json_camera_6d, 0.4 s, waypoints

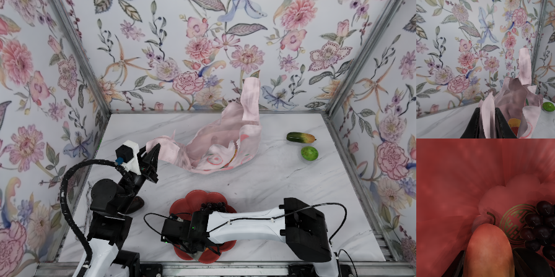R -34 345 788, -5 45 89, 58 -72 39, 51. L -154 23 670, 43 -81 39, 89 32 -32, 17. Camera 868, 0 -64 -77
{"right": {"position": [-0.034, 0.345, 0.788], "rotation": [-0.816, -0.533, 0.223, 0.576, -0.717, 0.392], "gripper": 0.051}, "left": {"position": [-0.154, 0.023, 0.670], "rotation": [-0.131, -0.488, -0.863, 0.893, 0.320, -0.317], "gripper": 0.017}}

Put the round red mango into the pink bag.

{"right": {"position": [-0.028, 0.325, 0.759], "rotation": [-0.815, -0.536, 0.219, 0.576, -0.716, 0.394], "gripper": 0.044}, "left": {"position": [-0.149, 0.033, 0.662], "rotation": [-0.133, -0.450, -0.883, 0.891, 0.336, -0.305], "gripper": 0.000}}
